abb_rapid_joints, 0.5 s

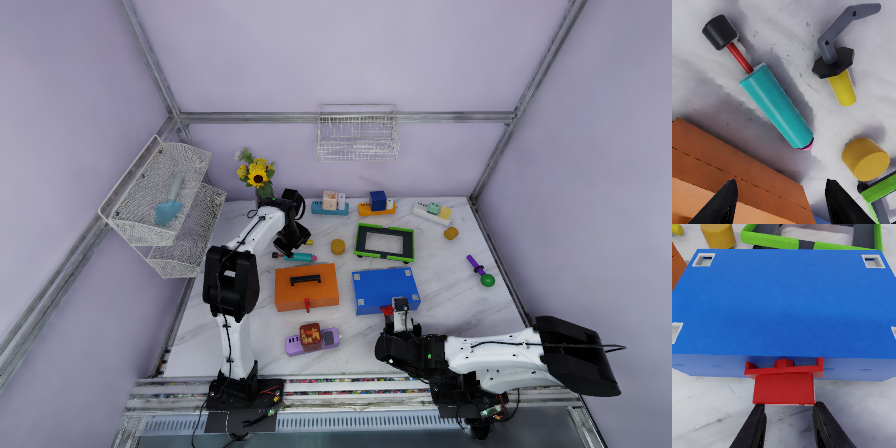R joints 77 71 23 -14 51 56, 178 -116 61, 82 9 -56, 12 -99 1, 34. L joints -14 116 99 -64 4 -65, 410 184 106, 16 -10 -98, 75 -64 19, 59. Camera -128 63 874, 64 -1 -77, -2 -100 0
T_ROB_R: MoveAbsJ [76.5,71.0,22.9,-14.5,51.5,56.3], vmax, fine, tool0;
T_ROB_R: g_MoveTo 34.1;
T_ROB_L: MoveAbsJ [-14.5,115.8,99.5,-63.9,3.5,-65.1], vmax, fine, tool0;
T_ROB_L: g_MoveTo 59.5;

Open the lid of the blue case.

T_ROB_R: g_MoveTo 34.0;
T_ROB_L: MoveAbsJ [-14.1,133.0,121.2,-78.7,0.4,-98.9], vmax, fine, tool0;
T_ROB_L: g_MoveTo 60.4;
